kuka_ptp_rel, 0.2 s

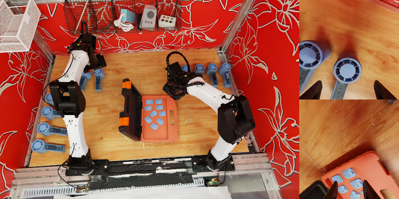R joints 28 101 74 -41 -3 68, 356 -111 92, 31 21 -93, -58 -73 -36, 38. L joints -3 131 122 -61 -7 -22, 527 297 107, 35 10 -93, 35 -93 3, 80. Camera -103 5 888, 47 -1 -88, -3 -100 0

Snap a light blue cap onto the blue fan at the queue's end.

R: PTP_REL {A1 3.51, A2 2.58, A3 3.67, A4 -5.46, A5 -1.11, A6 7.39}
R: GRIP(36.6)
L: GRIP(80.8)
